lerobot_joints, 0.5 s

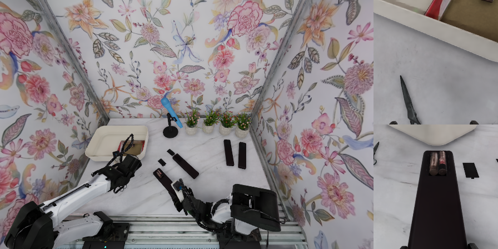R joints 73 88 13 53 27 12, 166 -2 81, 66 66 -35, 70 -71 -2, 47. L joints -30 68 38 -39 -39 -48, 256 281 112, 55 41 -73, 48 -87 -13, 58. Camera -112 -68 870, 68 0 -73, 0 -100 0
{"right_j1.pos": 73.3, "right_j2.pos": 87.9, "right_j3.pos": 12.6, "right_j4.pos": 52.7, "right_j5.pos": 26.6, "right_j6.pos": 12.0, "right_grip.pos": 50, "left_j1.pos": -29.9, "left_j2.pos": 67.8, "left_j3.pos": 37.9, "left_j4.pos": -39.4, "left_j5.pos": -38.9, "left_j6.pos": -48.1, "left_grip.pos": 62}

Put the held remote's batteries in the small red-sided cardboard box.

{"right_j1.pos": 73.3, "right_j2.pos": 87.9, "right_j3.pos": 12.6, "right_j4.pos": 52.7, "right_j5.pos": 26.6, "right_j6.pos": 12.0, "right_grip.pos": 2, "left_j1.pos": -38.1, "left_j2.pos": 83.7, "left_j3.pos": 64.5, "left_j4.pos": -62.0, "left_j5.pos": -13.4, "left_j6.pos": -17.6, "left_grip.pos": 62}
